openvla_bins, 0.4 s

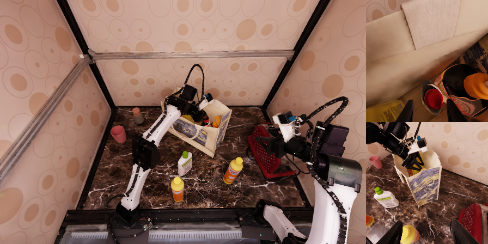R 308 50 601, -47 -28 84, 85 -40 34, 66. L 118 -37 881, 68 21 71, 42 68 -60, 45. Camera 881, 0 -64 -77

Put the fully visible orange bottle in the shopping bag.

111 166 141 120 132 125 181 109 112 100 130 126 119 121
